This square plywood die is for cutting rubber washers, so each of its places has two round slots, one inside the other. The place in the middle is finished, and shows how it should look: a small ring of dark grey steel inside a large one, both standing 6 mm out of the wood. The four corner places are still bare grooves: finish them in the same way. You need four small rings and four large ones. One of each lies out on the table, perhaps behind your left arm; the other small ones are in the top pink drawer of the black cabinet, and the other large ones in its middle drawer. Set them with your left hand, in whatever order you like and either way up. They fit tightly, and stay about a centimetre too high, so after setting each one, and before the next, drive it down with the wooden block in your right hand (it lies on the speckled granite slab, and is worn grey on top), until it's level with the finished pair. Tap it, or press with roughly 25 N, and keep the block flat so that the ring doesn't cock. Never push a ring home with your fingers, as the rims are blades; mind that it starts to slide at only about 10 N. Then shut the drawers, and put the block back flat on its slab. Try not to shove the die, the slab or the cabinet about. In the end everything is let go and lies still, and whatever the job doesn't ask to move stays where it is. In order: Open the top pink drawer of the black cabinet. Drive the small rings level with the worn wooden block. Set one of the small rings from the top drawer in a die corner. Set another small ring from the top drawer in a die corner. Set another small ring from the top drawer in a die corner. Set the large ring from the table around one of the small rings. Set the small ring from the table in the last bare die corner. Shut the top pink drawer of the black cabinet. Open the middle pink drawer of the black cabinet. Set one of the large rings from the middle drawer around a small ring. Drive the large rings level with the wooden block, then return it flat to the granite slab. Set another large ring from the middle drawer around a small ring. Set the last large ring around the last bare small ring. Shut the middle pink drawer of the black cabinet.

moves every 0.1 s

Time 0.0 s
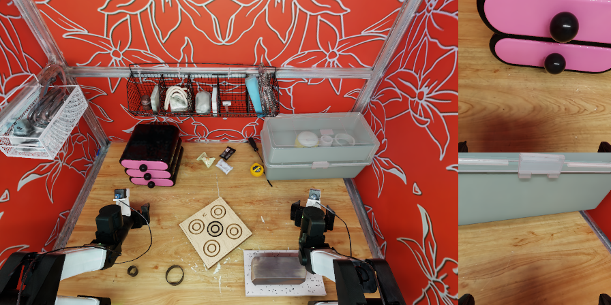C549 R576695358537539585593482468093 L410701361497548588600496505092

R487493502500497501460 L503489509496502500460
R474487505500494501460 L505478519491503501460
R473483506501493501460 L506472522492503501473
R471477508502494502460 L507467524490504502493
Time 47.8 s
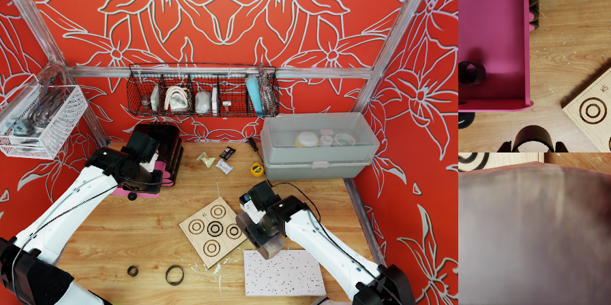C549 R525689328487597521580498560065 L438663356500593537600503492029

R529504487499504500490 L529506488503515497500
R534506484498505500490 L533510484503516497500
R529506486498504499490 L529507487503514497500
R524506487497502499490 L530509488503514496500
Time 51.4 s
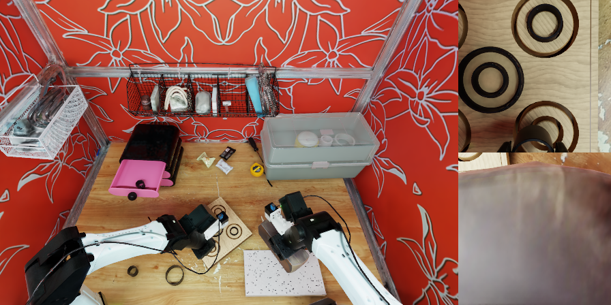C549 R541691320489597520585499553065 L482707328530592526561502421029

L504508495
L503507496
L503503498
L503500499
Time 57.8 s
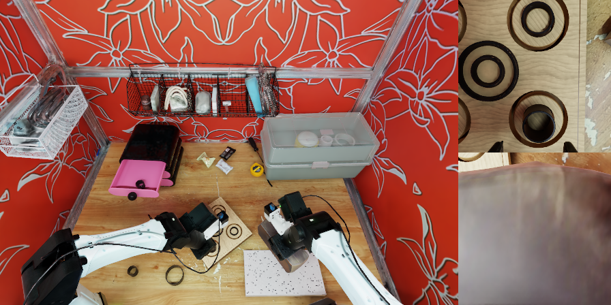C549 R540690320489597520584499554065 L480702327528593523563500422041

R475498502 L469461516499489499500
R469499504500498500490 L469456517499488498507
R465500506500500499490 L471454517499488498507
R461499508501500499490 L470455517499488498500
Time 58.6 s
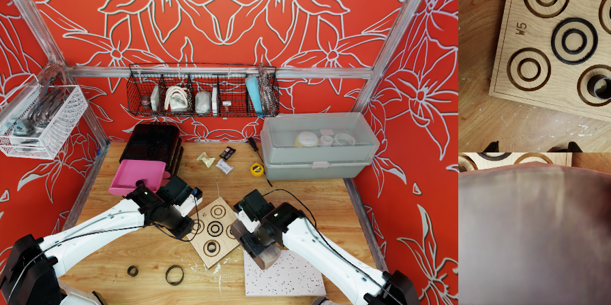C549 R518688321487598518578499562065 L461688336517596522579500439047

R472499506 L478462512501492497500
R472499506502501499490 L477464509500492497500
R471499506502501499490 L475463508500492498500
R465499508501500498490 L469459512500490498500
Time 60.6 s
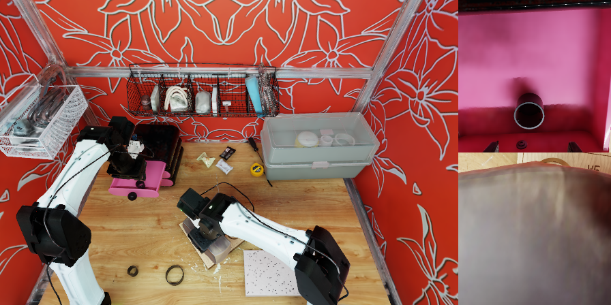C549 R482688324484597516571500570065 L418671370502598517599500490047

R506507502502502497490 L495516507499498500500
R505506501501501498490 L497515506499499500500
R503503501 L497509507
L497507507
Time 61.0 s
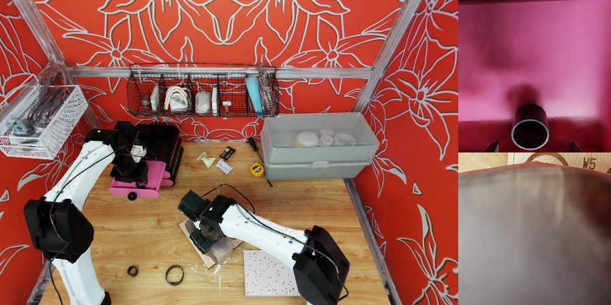C549 R483690324487598517572498570065 L418677370501599513600500490047

L497505506
L497505505502499500500
L497501506503499500500
L497500506504499499500
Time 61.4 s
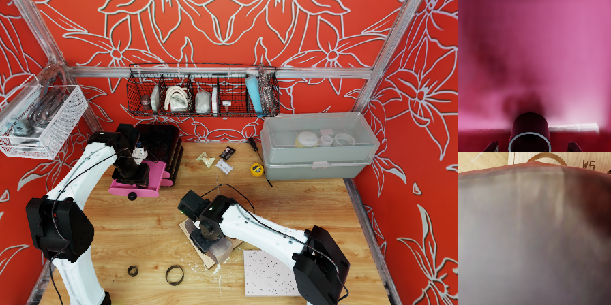C549 R483690325487598517572498570065 L418681370501599512600500490047

L497503505503499499500
L497503505503499500500
L497500506504499499500
L497498506504499499500
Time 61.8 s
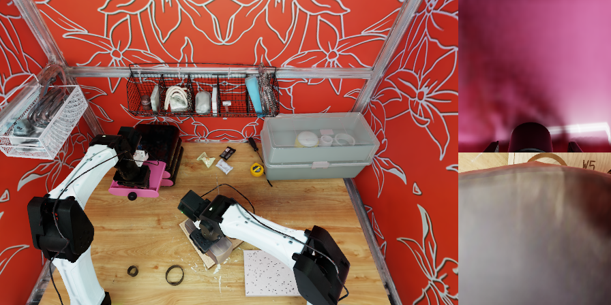C549 R483690325487598517572498570065 L418684370501599511600500490047

L498495505504499499500
L498493505504499499500
L498492505504499500500
L498492504503499500500
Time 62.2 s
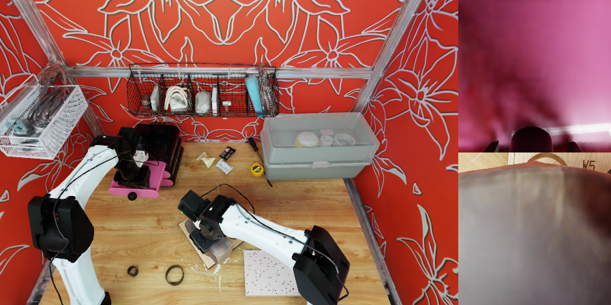C549 R483690325487598517572498570065 L418684370501599512600500490047

L498492504503499500500
L498492504503499500500
L498492504503499499500
L498493503503499500500
L499493503503500500500
L501493502
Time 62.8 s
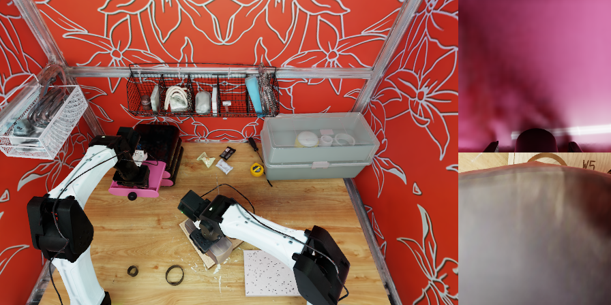C549 R483690325487598517572498570065 L417684371501599513600500491047

L501493502
L501494501
L501495500
L501497499
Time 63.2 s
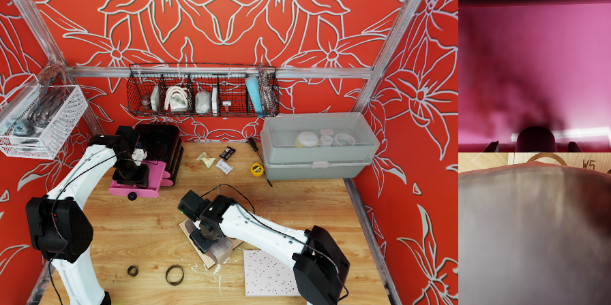C549 R483690325487598517572498570065 L417683371501599514600500491047

hold
hold
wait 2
R500514500
R500530500
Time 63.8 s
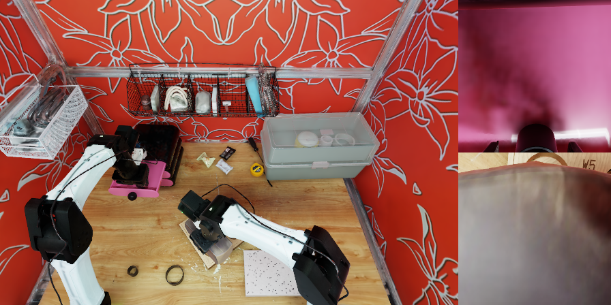C549 R483691325486598517572498570065 L417682372501599515600500491048

R500544500
R500540500
R504539496497500496490 L500501499499500500469
R507538493495500494490 L500501500499500500469
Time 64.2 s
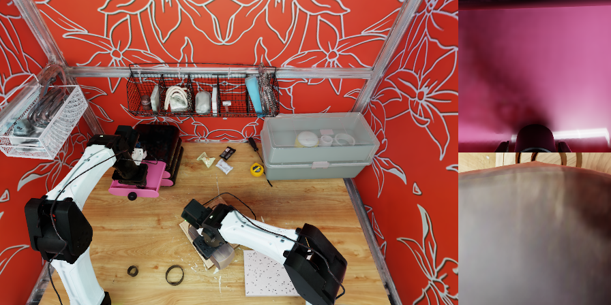C549 R484700323488598516572497570065 L417682372501599515600500491031

R514544487492500490490 L500501500499500500483
R515545487492500490490 L500501499499500500488
R519550485490500487490 L500501500499500500488
R523553482488500485490 L500501500499500500488
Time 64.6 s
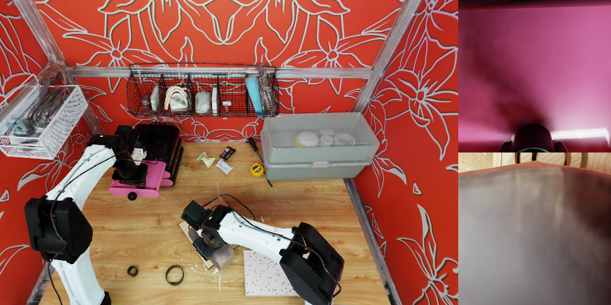C549 R484703323489598515572497570065 L417682372501599515600500491029

R524547481489500487490 L500490499499500500506
R525548480491500488490 L500478499
R516534487495500493490 L500464500503500499500
R507520494498500497490 L500459498506500499500
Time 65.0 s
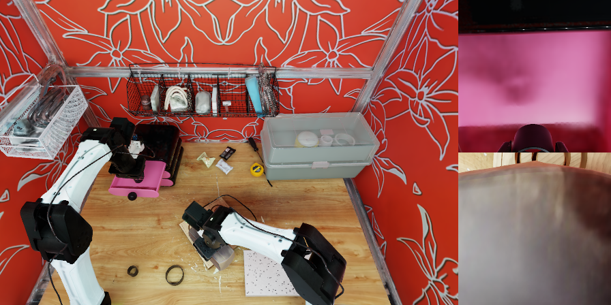C549 R484703323488598516572497570065 L417672373501598520600500491029

R501504500500500499490 L514463493506504499500
R494489506502500502490 L529461489507508499500
R495479506 L541470489506510499500
R496469505 L548482489504511499500
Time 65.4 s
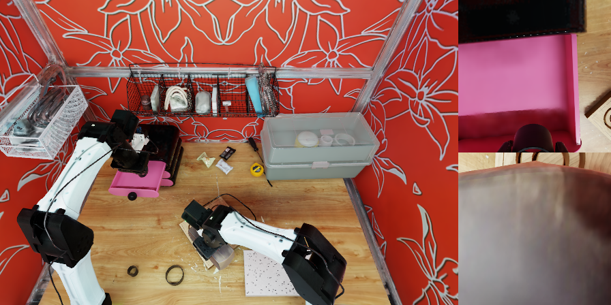C549 R484701324488598516572498570065 L426663372504596526599501483029

R496464504 L545496489501510499500
R499472501 L527502493500505499500
R515477499501502500490 L525508495500505500500
R529481497500503500490 L529515496499506500500
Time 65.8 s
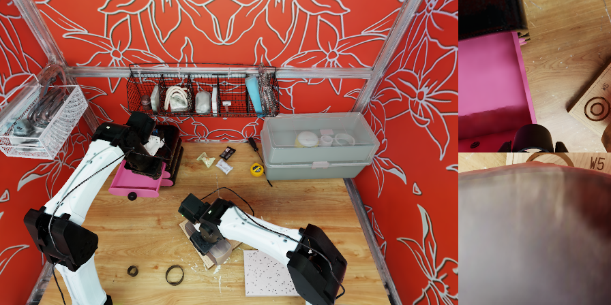C549 R483694325487598517572498569065 L437663369507596526597500474029

R540478495500504500490 L536520496499507501500
R533483496501503500490 L530515498500506500500
R536491494500503500490 L529520500499506500500
R537500494500502499490 L529526501498507501500
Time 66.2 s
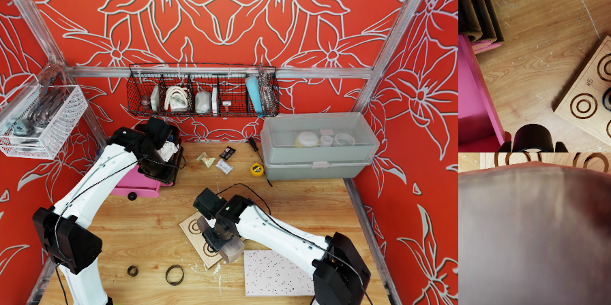C549 R494689325487597519575498566065 L447666366508597525594501465029

R543505493499503499490 L534533501497508501500
R533503495 L528530501497507501500
R532500497500502501490 L529532501497507501500
R532500496501502502490 L529533501497507501500
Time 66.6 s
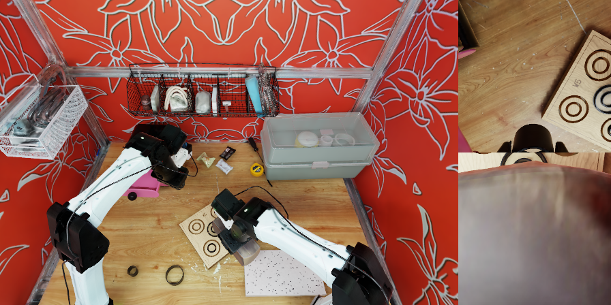C549 R506689323489598519578497562065 L456672365509597522591501458029

R538502494501502502490 L535537500497508501500
R530502495 L528532500497506501500
R530503496500501501490 L528533499497507501500
R531505496499501501490 L529533499497507501500
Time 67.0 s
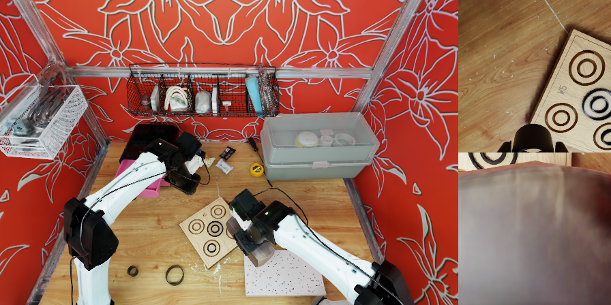C549 R517689323489597520581497558065 L465679364510598519587501451029

R537506494499501502490 L534537498497508501500
R528506495 L528533498497507501500
R528505494499500501490 L529532498497507501500
R529507493498500501490 L530532498497507501500
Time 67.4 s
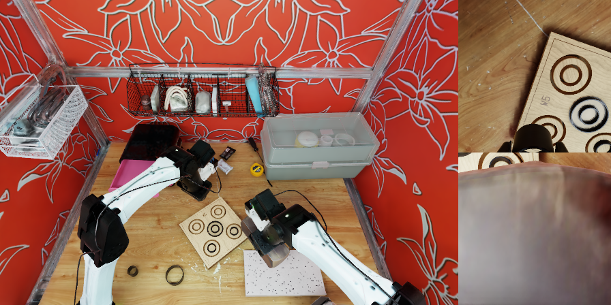C549 R528689322490597522584497555065 L474687362509598516583501445029

R534508492498500502490 L535536498497509501500
R526507493 L529528500498507500500
R522507493498499501490 L528526499498508500500
R517508493497497501490 L524522500499508499500
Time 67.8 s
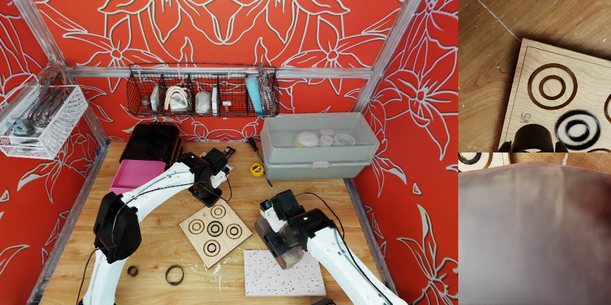C549 R538689321491597523586496551065 L482695361508599513579502439029

R512508494497497502490 L521519502499507499500
R507507495497498502490 L516524500499505500500
R499507495498497502490 L514525500499504500500
R496507495498497503490 L512525499
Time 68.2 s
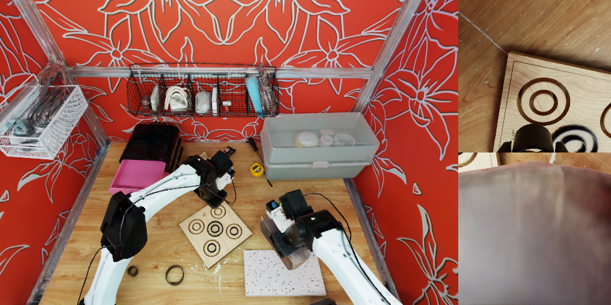C549 R542689321492597523586496550065 L486699362509599513577502436029

R495507495498497503490 L509522499
R495507496497497503490 L505524498
R494507496497498503490 L503525497497501500500
R495506497498498503490 L502526496497501501500
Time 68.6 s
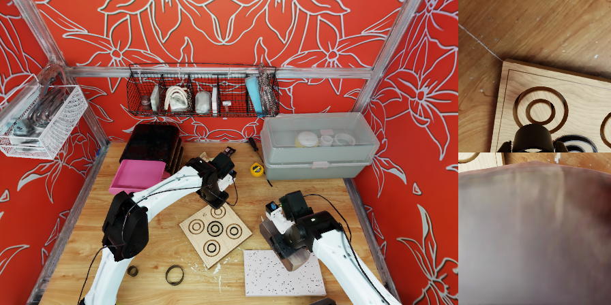C549 R542690320490597521585497552065 L487701362510599514576502435029

R496504498 L502526496497501501500
R497502500 L503525497
R498500502 L503525497
R499500502 L503523497497501501500
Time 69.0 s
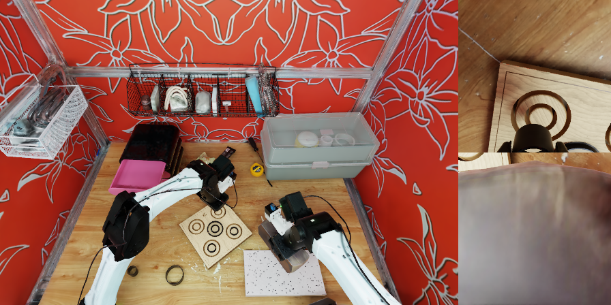C549 R541691320489597521585499553065 L487704362510599514576502435029

L503521496497501501500
L502518496497501500500
L502516496497501500500
L501516495497501501500
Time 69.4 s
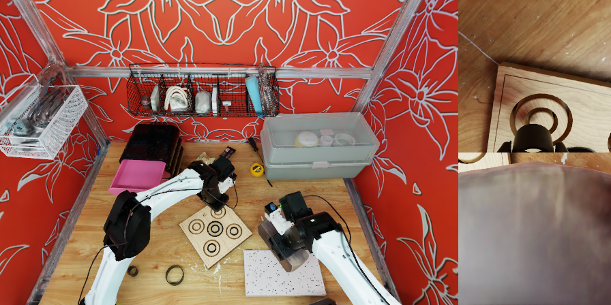C549 R541690320488597521585499553065 L487705362510599514576502435029

L501515495497501501500
L501514496497501501500
L501511496
L501505498
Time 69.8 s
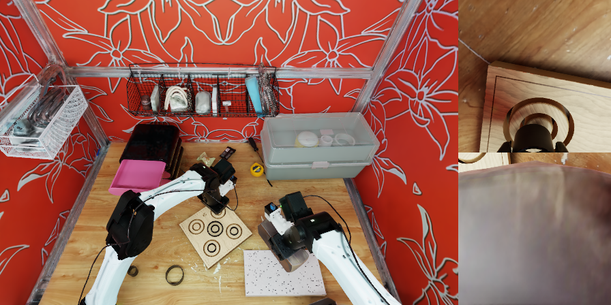C549 R541691320488597521585499553065 L487709361509599511576501435029

hold
L501498500
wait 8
L502500501
L504501502502500499500
L504502502
L503502502
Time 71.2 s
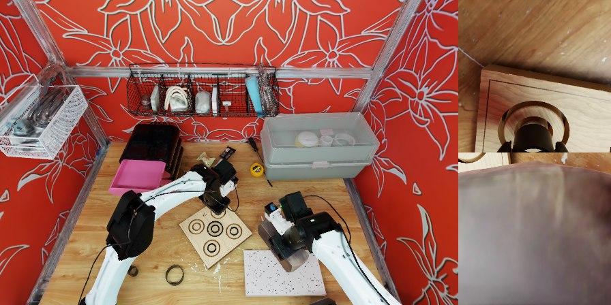C549 R541691320488597521585499553065 L488709361510599512575501434029

L501503502
L499503501
L499503501
L499503501
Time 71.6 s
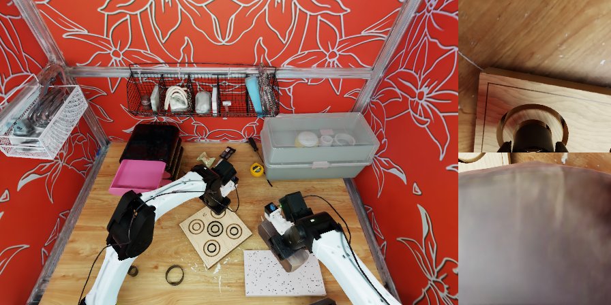C549 R541691320488597521585499553065 L489709361510599512575501434029

L499502501
L499502501
L499502500
hold
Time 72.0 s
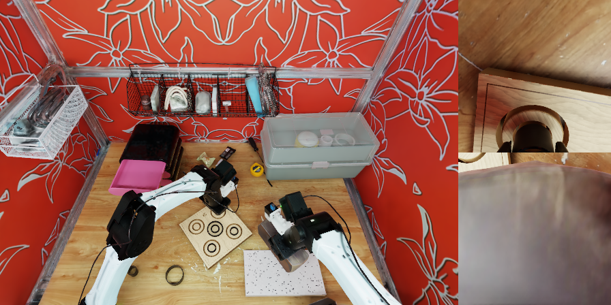C549 R541691320488597521585499553065 L489710361510599512575501434029

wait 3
L499502500
L499505500499500501500
L499506499
L499506499498500501500
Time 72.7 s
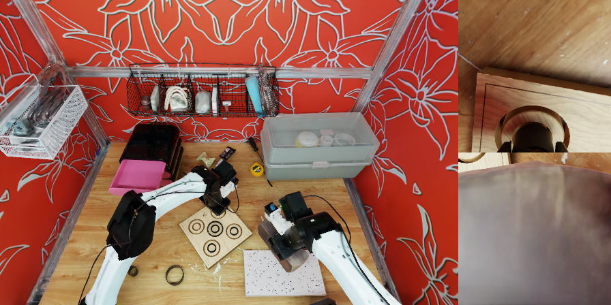C549 R541691320488597521585499553065 L488710361510599512575501434029

L499506499
L499505500
L500503500
hold
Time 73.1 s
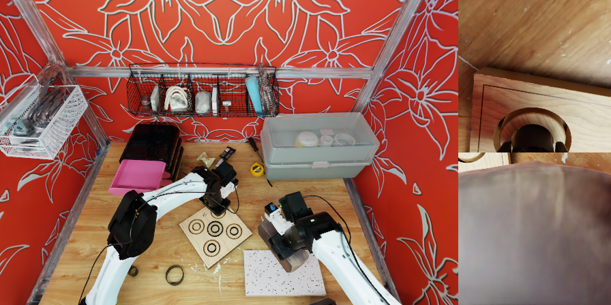C549 R541691320488597521585499553065 L488711361509599512575501434029

hold
L501501503501500500500
L502499506
L501502505
L501504503
L499507500500500501500
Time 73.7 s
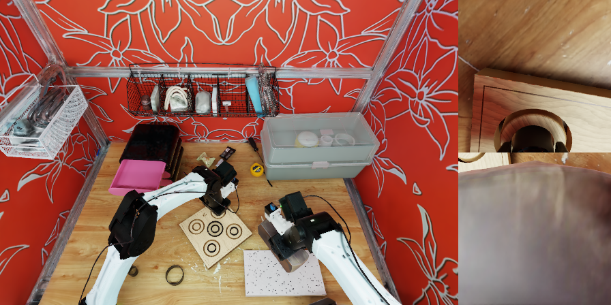C549 R541691320488597521585499553065 L488712361509599511575501434029

L499509499499500501500
L498510498
L498509497
L499508497
L500503498
L501499500500500500500
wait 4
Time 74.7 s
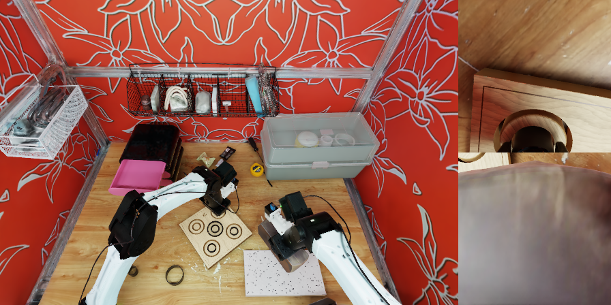C549 R541691320488597521585499553065 L488712361509599512575501434029

L500499501500500500514
L500500500500500500513
L500499500500500500508
hold
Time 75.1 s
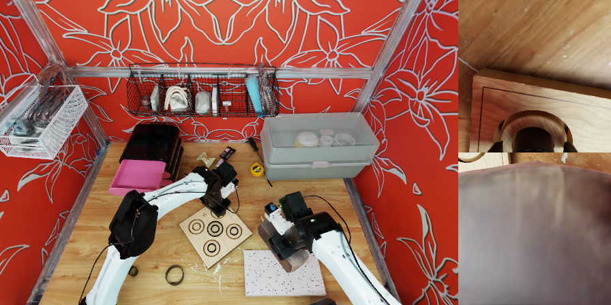C549 R541691320488597521585499553065 L488712361509599511575501434041

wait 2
L500489500
L500480500
L497469495
L494464489500501499500
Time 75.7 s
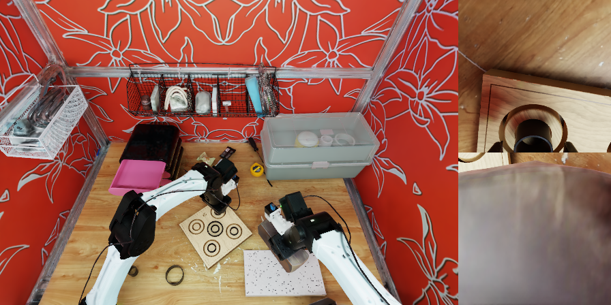C549 R541691320488597521585499553065 L489708362509599511575501434041

L485473475501502499500
L480475466504504496500
L478480462506505494500
R493499506 L484483466508505492535
